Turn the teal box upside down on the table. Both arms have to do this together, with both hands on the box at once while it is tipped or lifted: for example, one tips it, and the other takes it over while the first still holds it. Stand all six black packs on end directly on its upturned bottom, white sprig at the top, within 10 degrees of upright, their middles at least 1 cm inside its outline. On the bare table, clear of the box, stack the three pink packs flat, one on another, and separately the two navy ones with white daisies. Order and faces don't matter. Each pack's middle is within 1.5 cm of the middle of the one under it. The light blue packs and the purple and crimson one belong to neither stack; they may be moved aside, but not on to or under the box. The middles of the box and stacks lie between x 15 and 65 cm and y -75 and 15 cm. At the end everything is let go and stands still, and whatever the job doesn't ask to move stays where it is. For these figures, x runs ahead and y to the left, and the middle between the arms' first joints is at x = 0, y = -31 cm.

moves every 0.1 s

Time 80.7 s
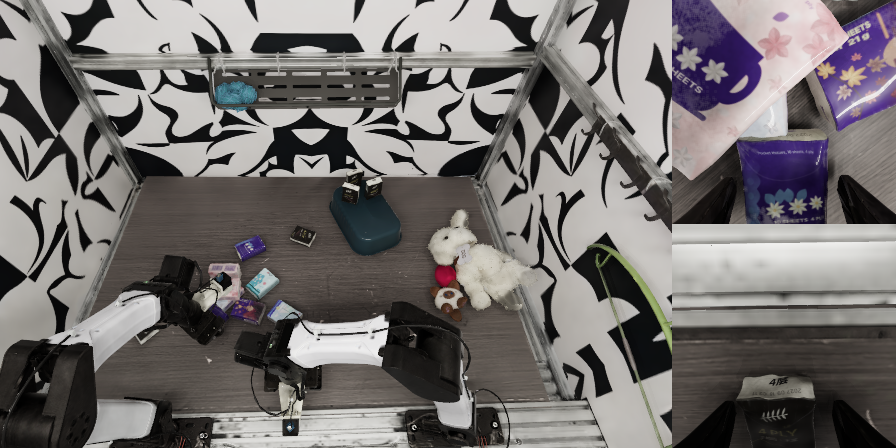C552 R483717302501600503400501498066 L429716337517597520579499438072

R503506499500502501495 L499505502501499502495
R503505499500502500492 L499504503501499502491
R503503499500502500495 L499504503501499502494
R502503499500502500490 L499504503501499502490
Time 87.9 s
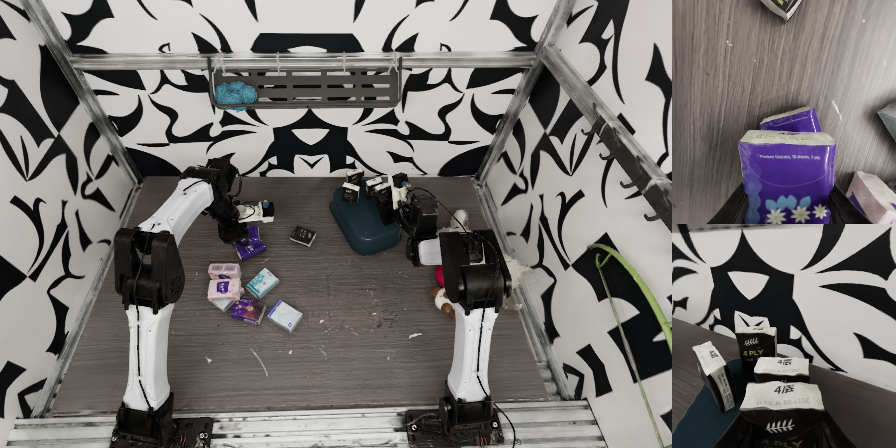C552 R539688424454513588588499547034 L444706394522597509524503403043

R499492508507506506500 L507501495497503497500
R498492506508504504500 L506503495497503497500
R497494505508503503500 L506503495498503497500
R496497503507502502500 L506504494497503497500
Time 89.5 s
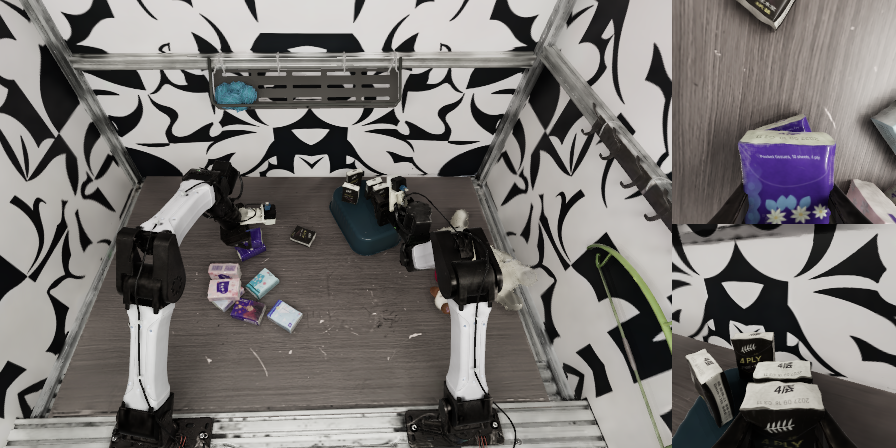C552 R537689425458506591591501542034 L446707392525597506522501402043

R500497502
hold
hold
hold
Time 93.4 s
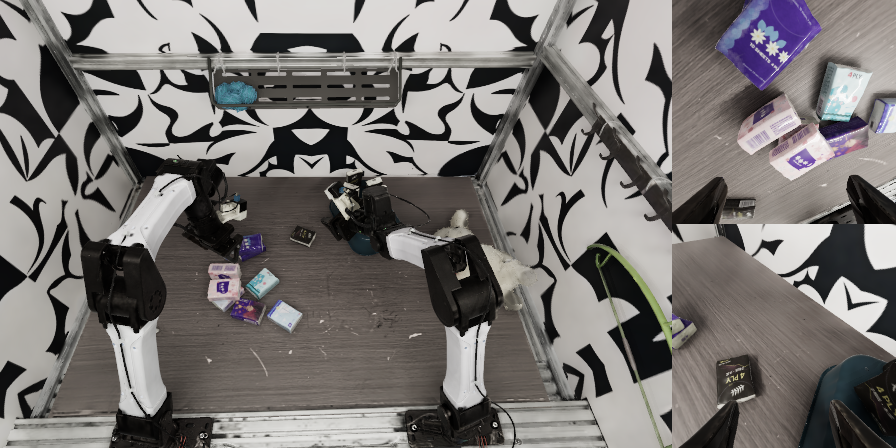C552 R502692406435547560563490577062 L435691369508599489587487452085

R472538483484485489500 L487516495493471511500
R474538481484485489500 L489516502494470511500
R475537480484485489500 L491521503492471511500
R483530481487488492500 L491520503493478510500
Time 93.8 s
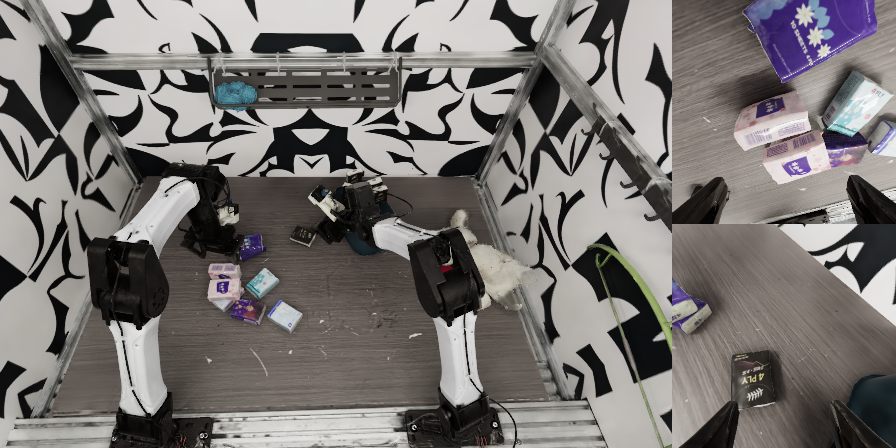C552 R494700406434559547553492585062 L435695369506599484597490476085

R486528481487489493500 L492516505493480510500
R488526481487490493500 L493510506494481509500
R486524483488490494500 L493509506494481509500
R489521482490491495500 L493507500494486508500
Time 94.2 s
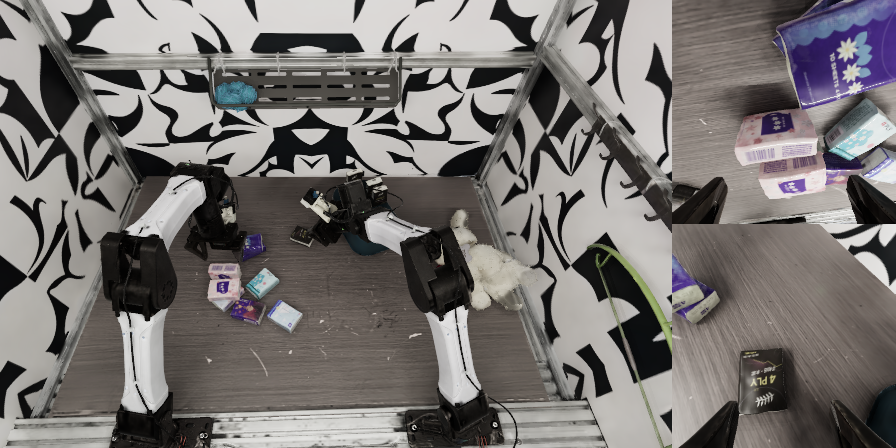C552 R491703405434564539547494588062 L435699372505598482599493491085

R490520483490492496500 L492508498494488507500
R492518486490493496500 L492507499494490507500
R490516489491493497500 L493507501495491507500
R492514487492494497500 L493507500495493506500
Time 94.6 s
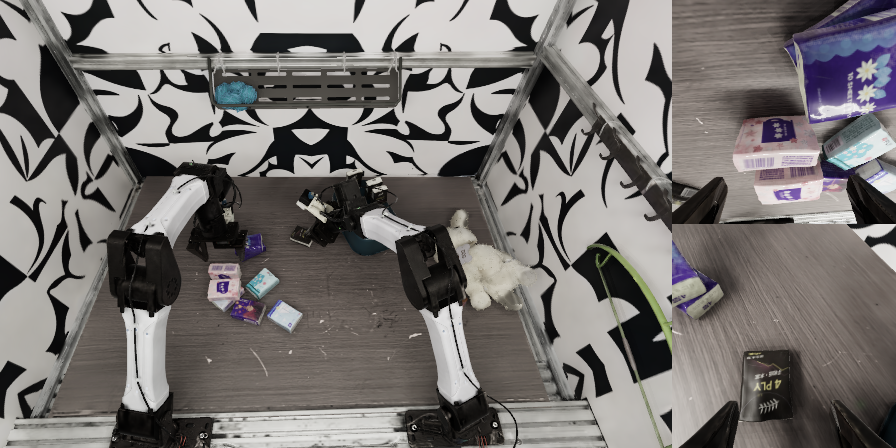C552 R488706405435568534542496590062 L435701374504598479600496501085

R492514487492495498500 L492508497495495506500
R493514489493496499500 L492508497496496505500
R493514492493496499500 L492508497496497505500
R494513490494497499500 L492507497496498505500
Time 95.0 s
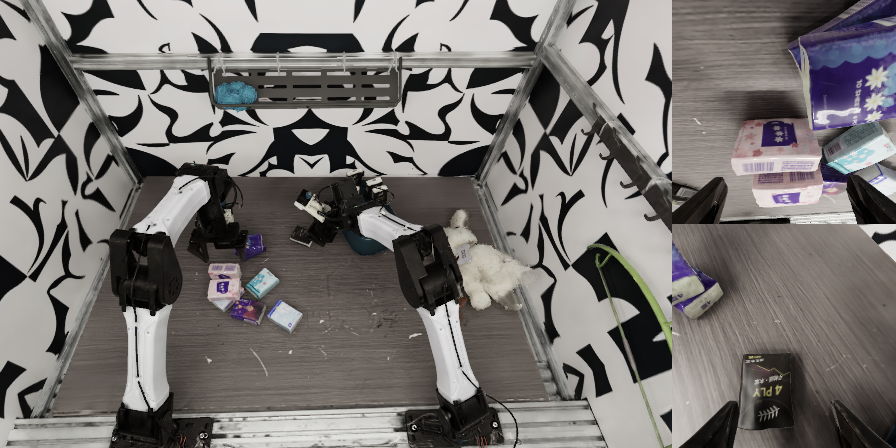C552 R487707406435569532541496591062 L435702374504597478600496503085

R495511488494497499500 L492507497497498505500
R496509487494497499500 L492507497497498505500
R496509487494497499500 L492506497497498505500
R496509487494497499500 L492506497497498505500
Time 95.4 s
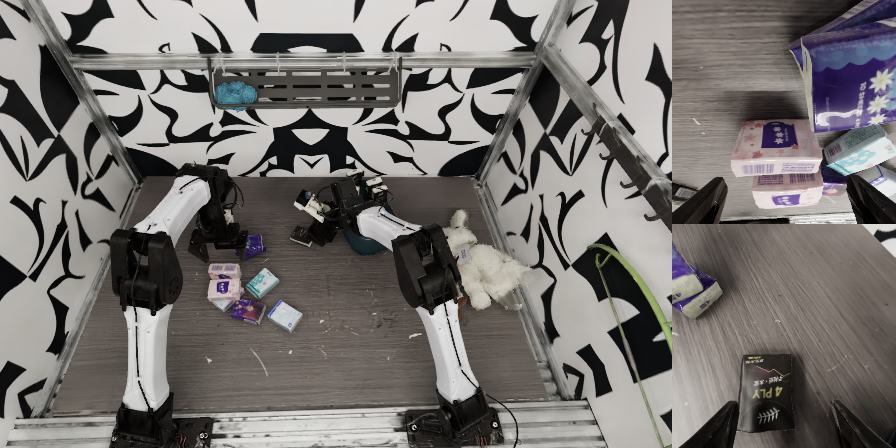C552 R487708406435570531541497591062 L435703374504597478600497504085

R496509488494497500500 L493506497497499504500
R496508489495497500500 L494504497497499503500
R498506492497498500500 L496501497
R499503496 L497499498
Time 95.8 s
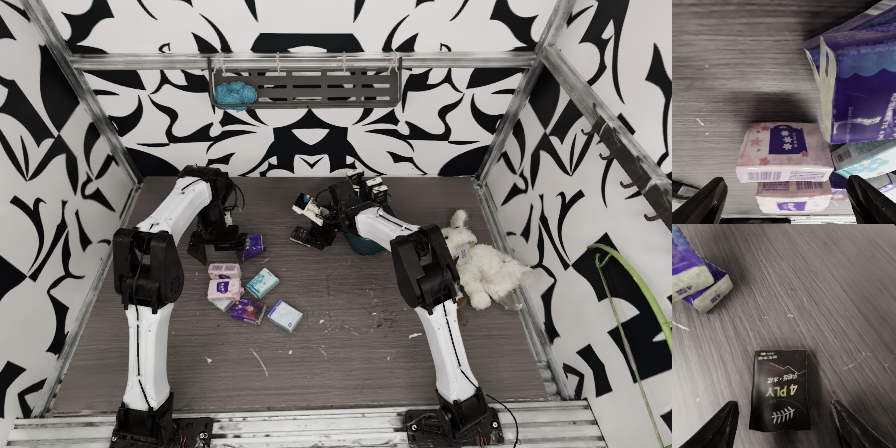C552 R486710403435571527539501592062 L433704373501597475600500505085

L499498499
L500498500
L501498501
L501498501
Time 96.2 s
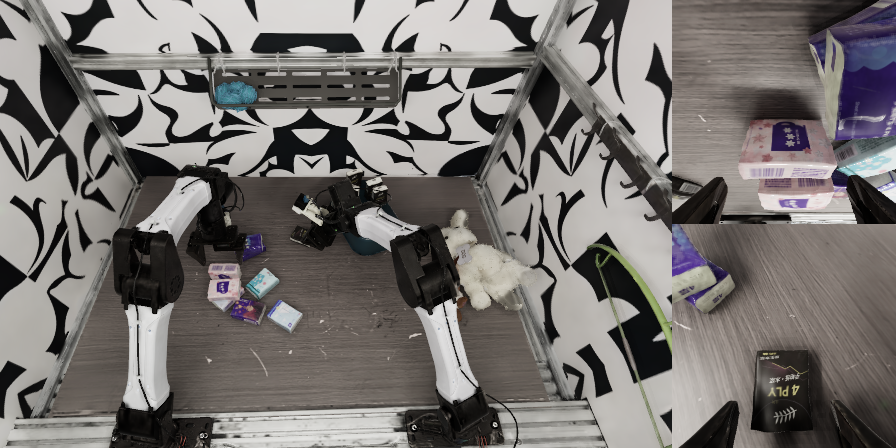C552 R486710403435571527539501592062 L433704373501597475600500505085

L501499501
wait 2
L501504502
L502508504
R498506502 L502517505501499500500
R496510503 L502523506
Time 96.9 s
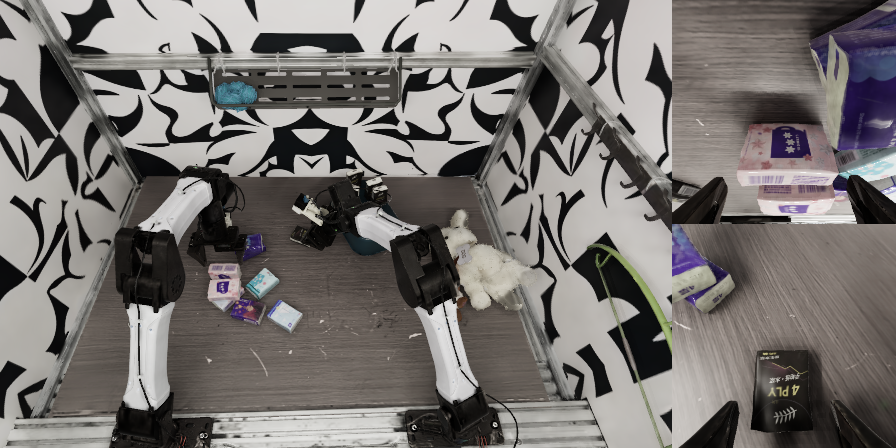C552 R486710403435571527539501592062 L433705373501597474600501505085

R494515504500499500500 L502523503
R492517505 L501521499501498499500
R493511506 L501517498
R494504507503500501500 L502512500
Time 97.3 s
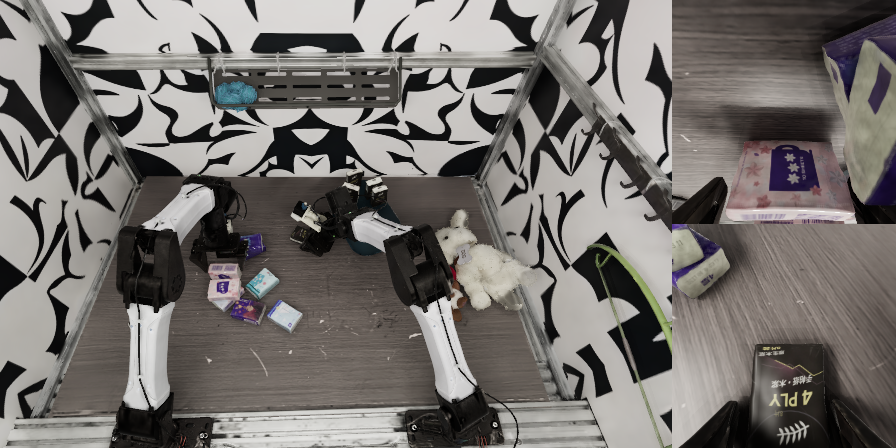C552 R485717402435573524538503593062 L433711372501596473600501506085

R495498507503500502500 L501507501503499499500
R496499506 L502505501503500499500
R497499505 L501502501503500499500
R497500504 L502499502503500499500
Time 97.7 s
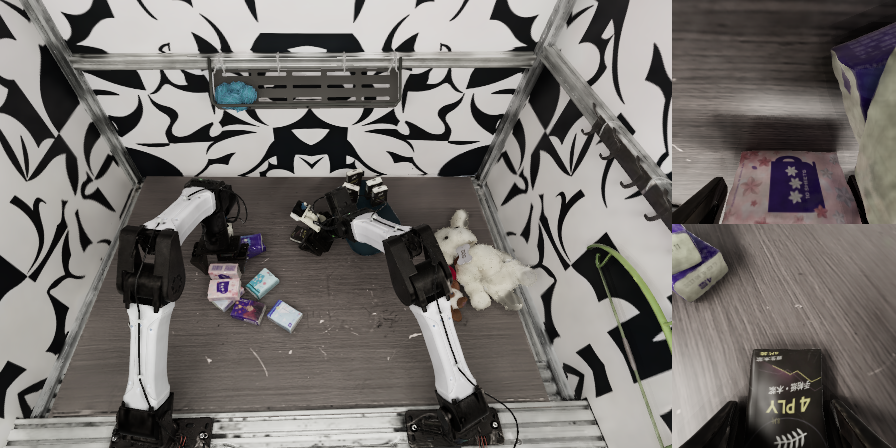C552 R484717403435572525537502593062 L433714371500596472600501507085

R498500503501500501495 L502498502503500499500
R498500503501500500495 L501497501503500499500
R498500503501500500490 L501497501503500499495
R498500503501500500490 L502496501503500499495
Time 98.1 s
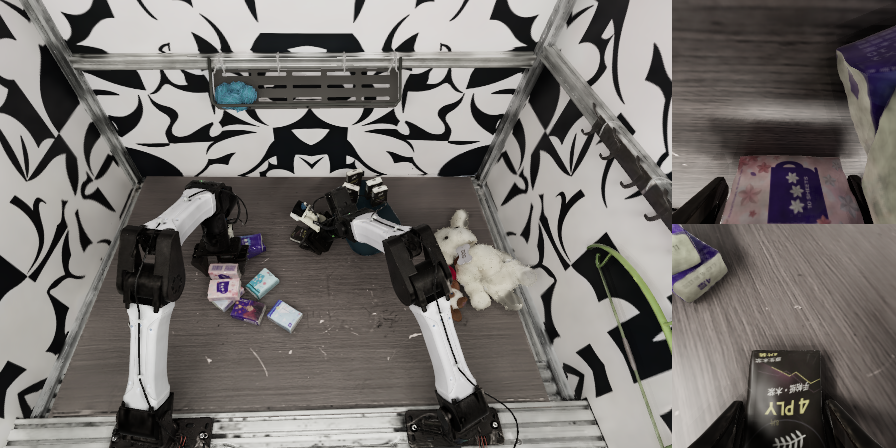C552 R484717403435571525537501593052 L433715371500596472600502507082

R498500502501500500490 L502493503503500499490
R499500502501501500490 L502492503503500499490
R500500502501501500490 L502494502502500499490
R501500502500501500490 L501497500501500500490
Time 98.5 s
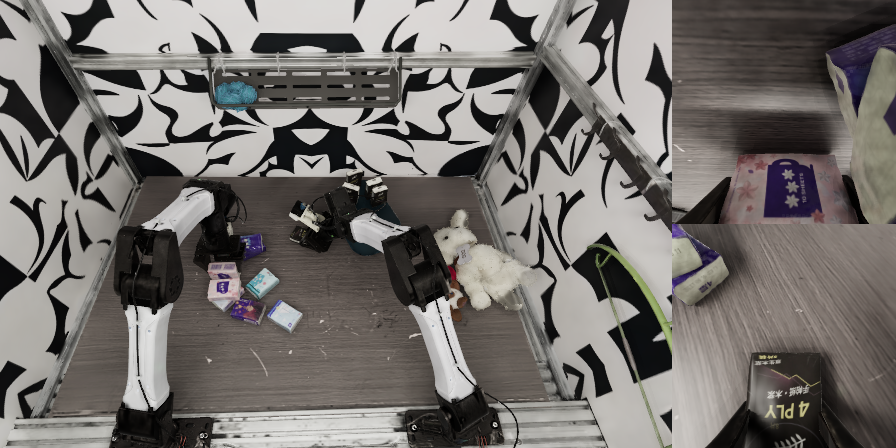C552 R483717403434571525537501593038 L433713372501597475600501507068

R501500502500501500490 L501500499500500500490
R501500501500501500490 L501501499500500500490
R501500501500501500495 L501501499499500500490
R501500501500501500495 L501501499499500500495
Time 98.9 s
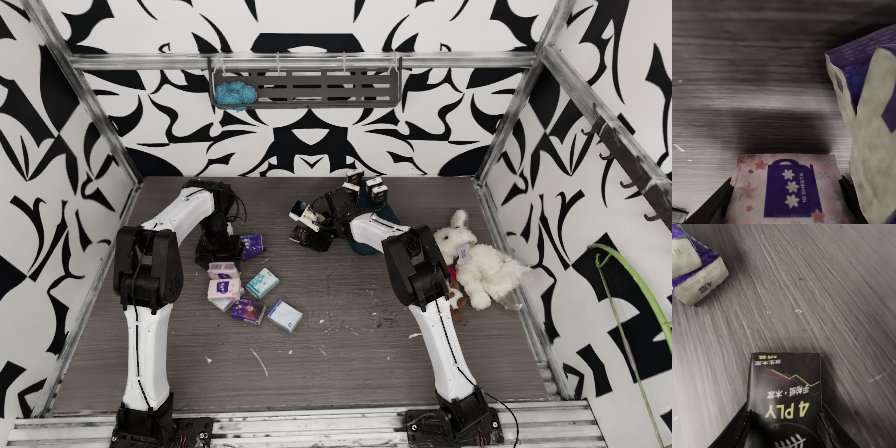C552 R483717403434571525537501593037 L433714372501597475600501507064

R501500501500501500495 L501500499500500500495
R502497500500501499505 L500498499500500500495
R503494499 L500495499501500500505
R504487497501500498500 L499489500503499501500
R504480496 L499483500504499501500
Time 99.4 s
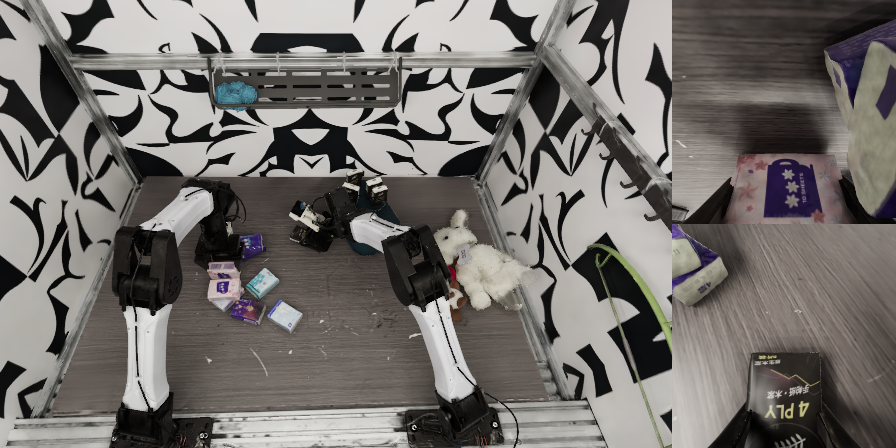C552 R483717403434571526537501593037 L433713372501597476600501507064

R505472495502500497500 L498478500506498502500
R505464495502499496500 L497477500506498503500
R510456495505498493500 L497477500507498503500
R513448497508497491500 L497479502507498504500
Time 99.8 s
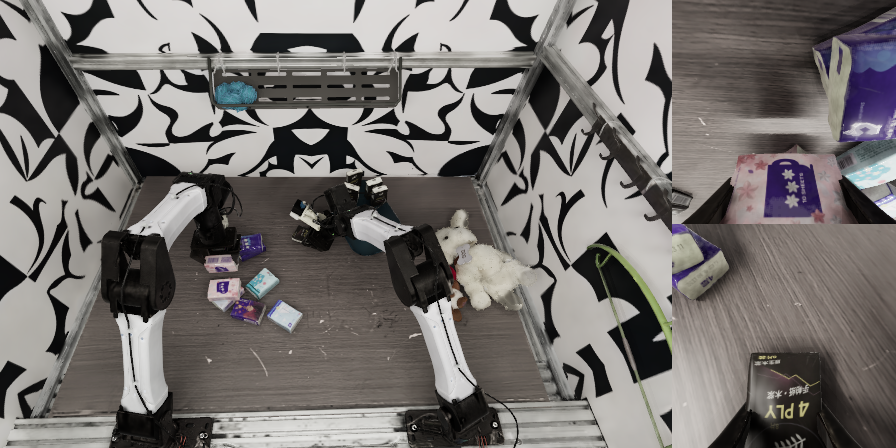C552 R485716402437574525538501593037 L433705373502599484599500510064

R521443498511496486500 L498481504510498505500
R527441499513495481500 L498483507513497506500
R533445500514494477500 L499485508517496507500
R538450499513493474500 L498485510521495508500
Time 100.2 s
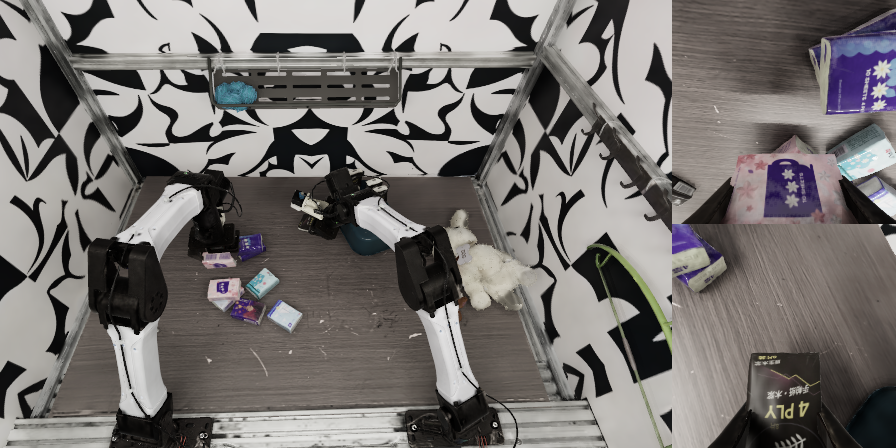C552 R491702404450580532532483593037 L433698372498600496599503513064

R543458497511493472500 L498486509524495508500
R546463496510493471500 L498485510526494508500
R548467496508492470500 L498486510527494508500
R548467496508492470500 L499486511528493508500
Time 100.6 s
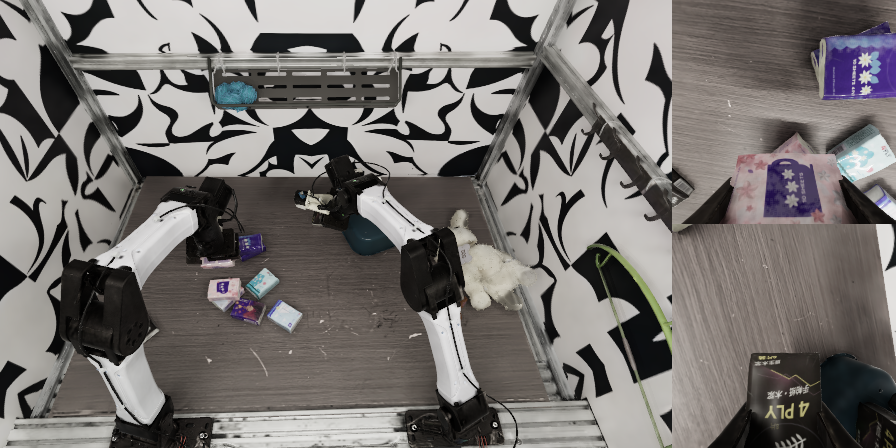C552 R500696405467587536521469593037 L433694369492599513598506517064

R547468497507491470500 L499488510529493508500
R549473496506491470500 L498488510529492508500
R549476496504491470500 L498488510530492508500
R547479496503491470500 L498487511530491508500
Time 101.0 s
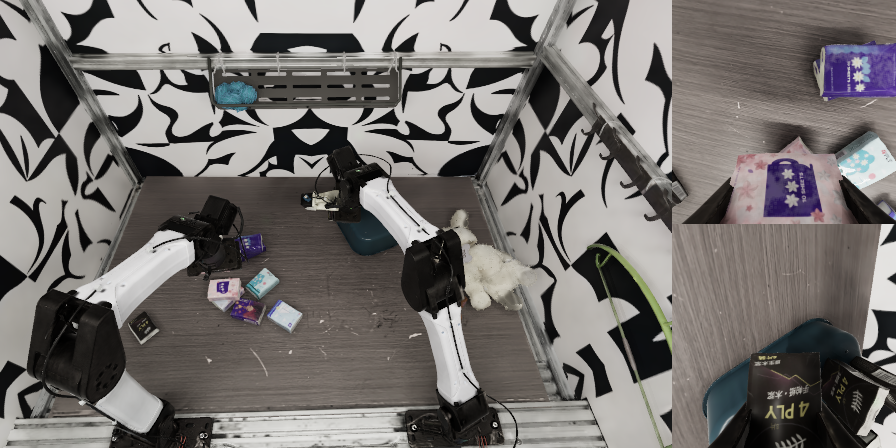C552 R510690406488590541503459591037 L434693365484593533597509523064

R545480497501490470500 L498487510530491508500
R543485497500490469500 L498487510531491508500
R543491497498490468500 L498487509531491507500
R543499495495490468500 L498486508532490507500
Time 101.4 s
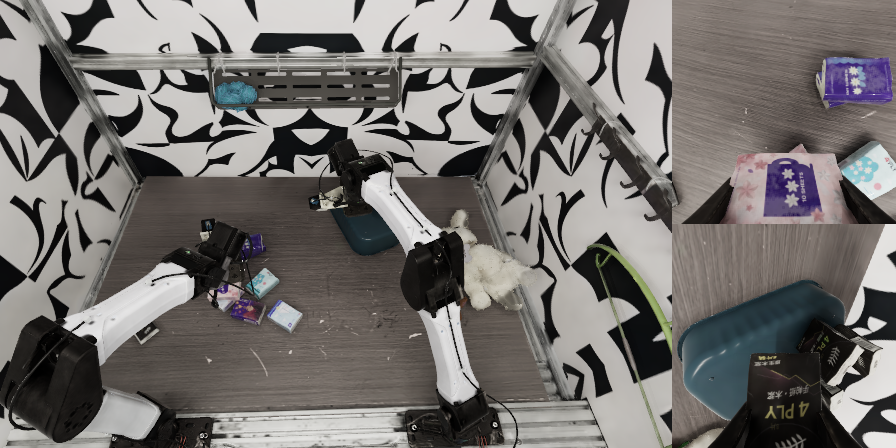C552 R520684408509588546481456588037 L435693361474580555595510530064

R541502496494490468500 L498485508532490506500
R540500496493489468500 L498485507532490506500
R538498497493489468500 L498484507532490506500
R537496497493489468500 L499484506533489506500
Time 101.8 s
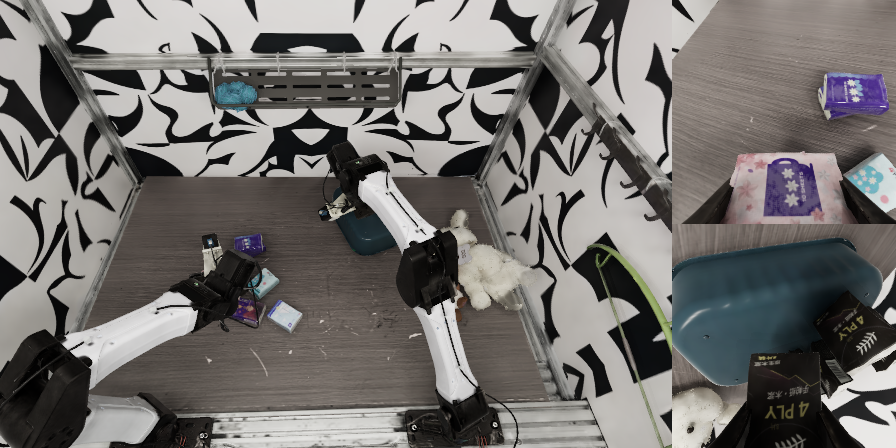C552 R528685409528585545461467586037 L435693358466563570593510536064

R535498497492490468500 L500483505533489505500
R534499497491490468500 L500483504533489504500
R530501498491490469500 L499485503532489503500
R528503497490490470500 L499489503529489503500
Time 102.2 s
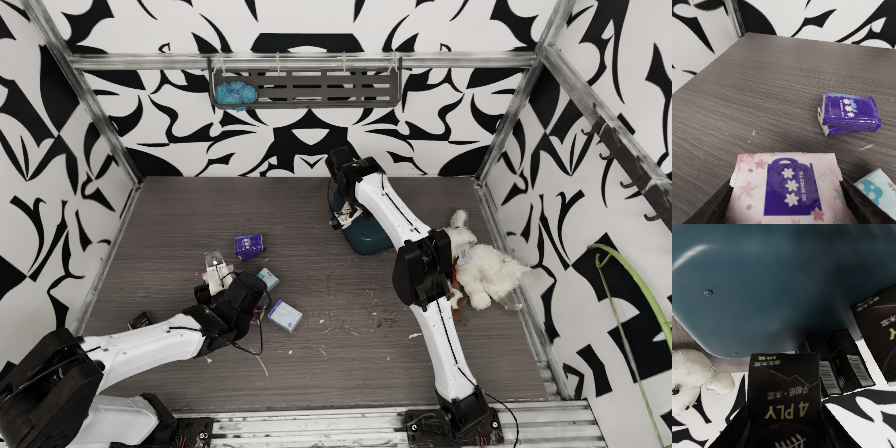C552 R535687410545577545447483583037 L436693357460542581591506542064

R522503495492492476500 L499496502523491502500
R516504494493494481500 L498497503519492501500
R512505493494495485500 L498496503515493501500
R508502494496497489500 L498497503511495501500
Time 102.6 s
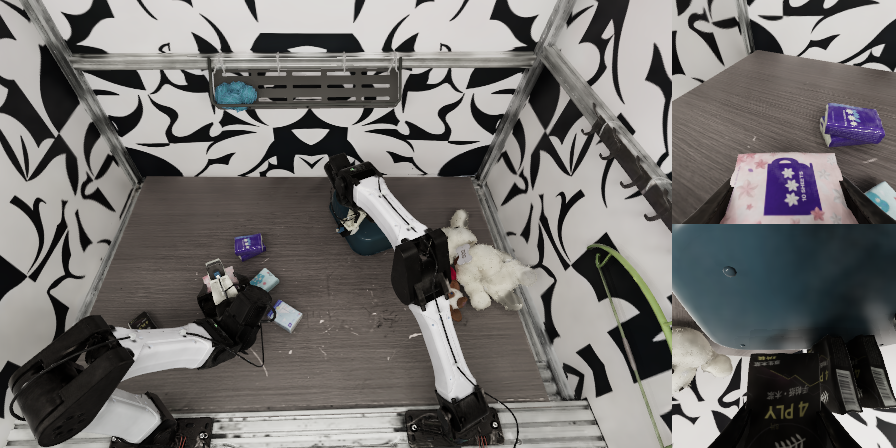C552 R538689411553572545441493580037 L436695356456531584589502546064

R506503493496498492500 L498499502508496501500
R505502493497498494500 L497502500506496501500
R506504492497499494500 L498505500504497502500
R506503492497499494500 L498506500504497502500
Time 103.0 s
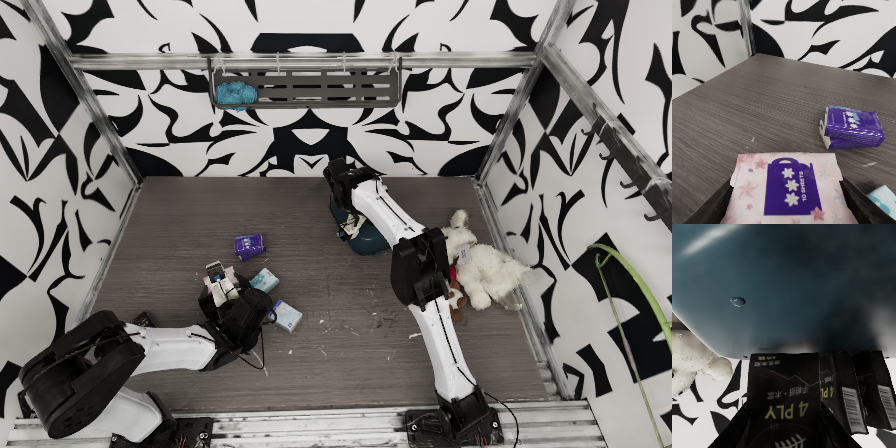C552 R538692410554572544440496580037 L436696356455528585588499547064

R505496494498499495500 L497504500503497502500
R505492494499499495500 L498501500503497502500
R505493494498499495500 L498498500503497501500
R506493493498499495500 L498498500503497501500
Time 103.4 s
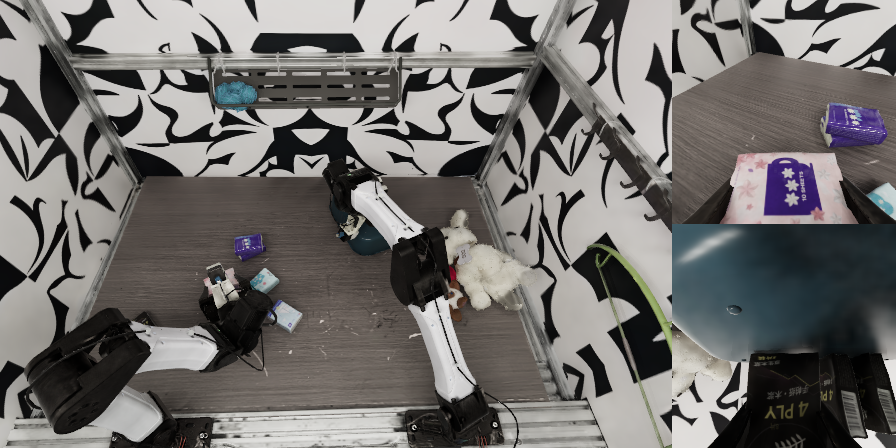C552 R538693410554571544440496580037 L436697356455528585588500547064

R506493493498499495500 L498498501503497502500
R505493493498499496500 L498498501503497502500
R504491495 L498499501503498502500
R502490497
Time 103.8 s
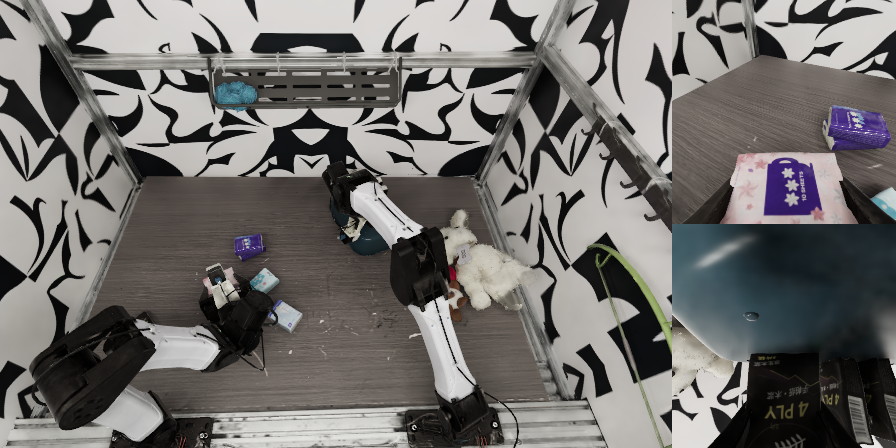C552 R539693409557570544439500579037 L436697356453526584587499549064

R502491497
R501492498
R501495499
L500502499
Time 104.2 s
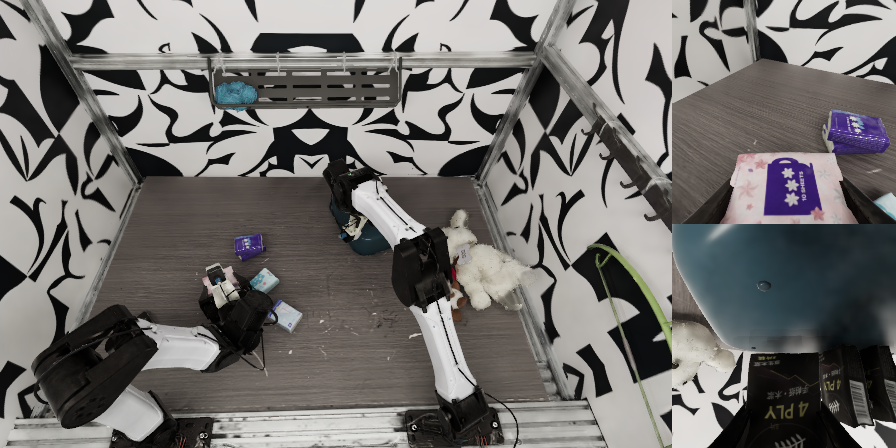C552 R539690409557569544439499579037 L436697357452524585587499549064

R500502500 L500502499
R500503500
R500502501
R500502501
R500502501
R500502501
R500502501
R500502501
R500502501
L500505502497500500500
L500508504496501500500
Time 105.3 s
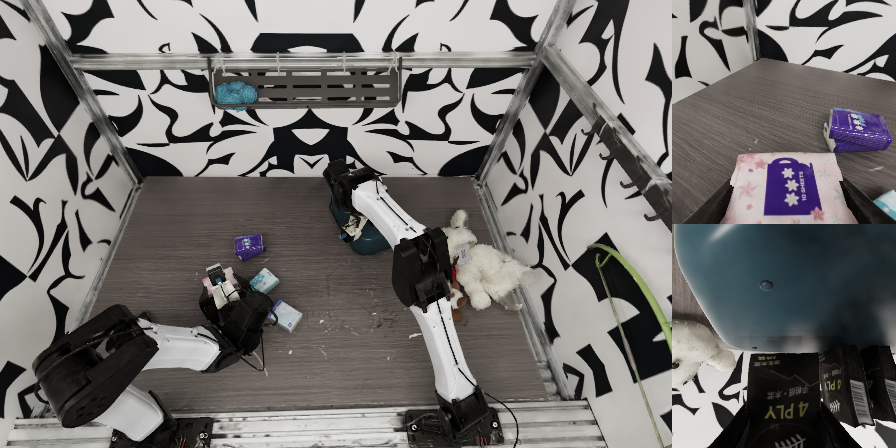C552 R539690409557569544439499579037 L436697356452524585587500549064

L501507505496501500500
L503503505
R498504503 L502500505
R497507505500499501500 L502500506
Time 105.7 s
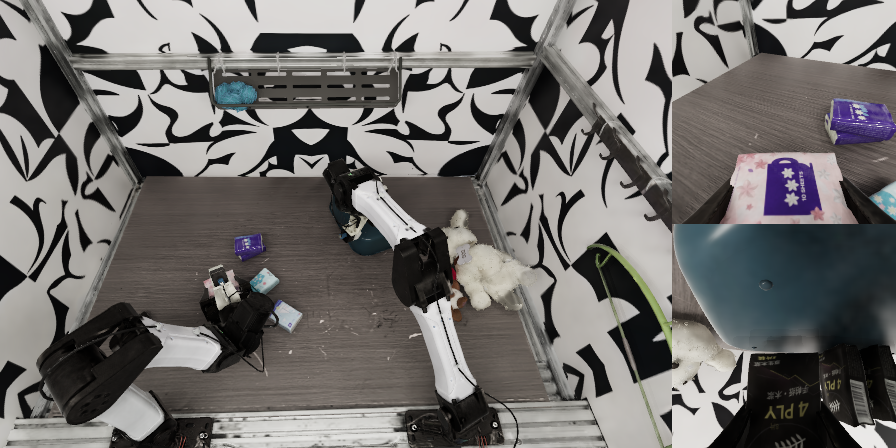C552 R539690409557569545439499579037 L436700356453527584588504548064

R499511502500498501500 L501501505
R501516497499497501500 L501502505
R502515496499498501525 L501500505502500497523
R500501498501499503525 L501498505502499497523
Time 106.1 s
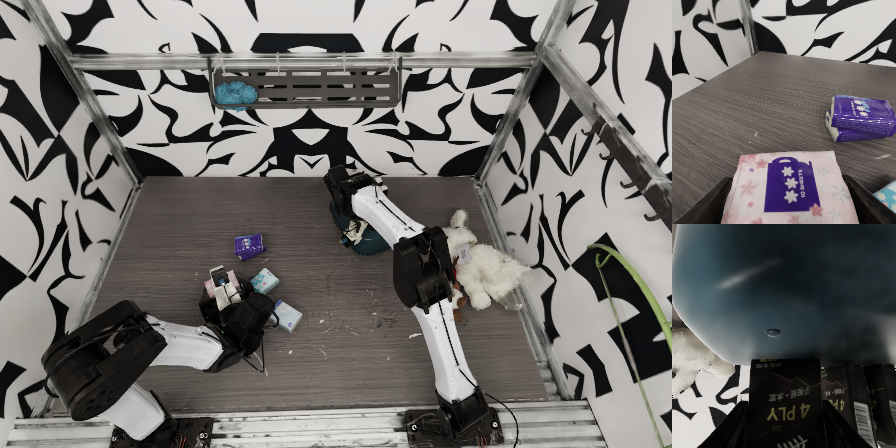C552 R539694408557569545437501578053 L436701356453527584588504548079

R498499499500499503516 L501497505502499497515
R499498500 L501497504501499497500
R499497500 L500497504501499497500
R499497500 L501497504501500497500
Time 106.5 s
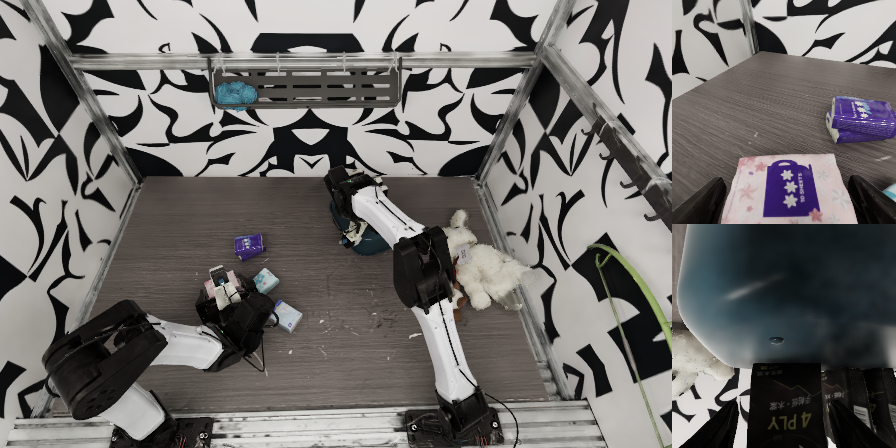C552 R539695408556570545437501578062 L436701357453527584588504548087

R499496498 L503496501501501498500
R499494498 L504495497500503499500
R498491497 L506492491500506500500
R497489497 L508489486499508501500
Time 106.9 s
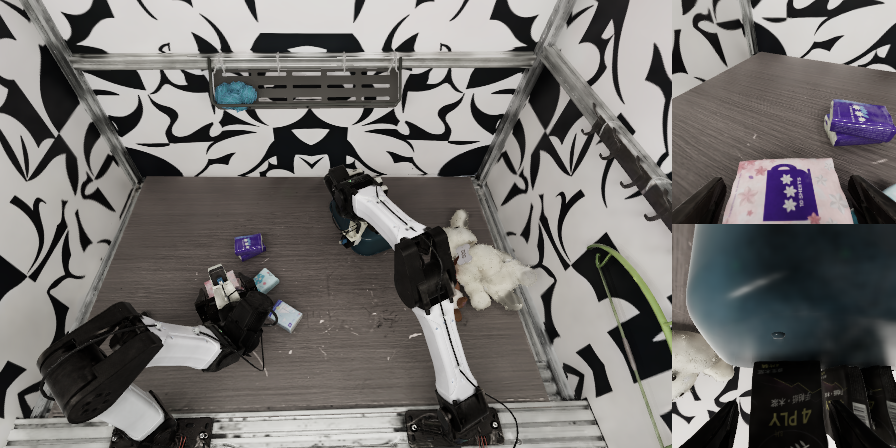C552 R539694408555571545437500577062 L436700357453527584588502548087

R497487495501499501500 L508488481497510502500
R496484495 L508489479495511504500
R495481494 L505490478493511507500
R493482493501499501500 L502494477491512510500
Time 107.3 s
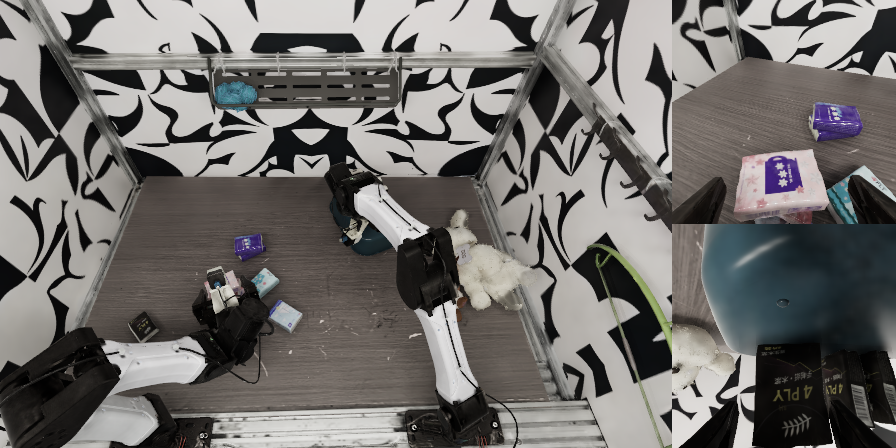C552 R539691407554570546437499577062 L440692351463527589593500538087

R491484493 L494497476487512515500
R490482494502498501500 L487499475483512519500
R490479494503499502500 L480500477480511523500
R491478493503499502500 L476503478477511525500
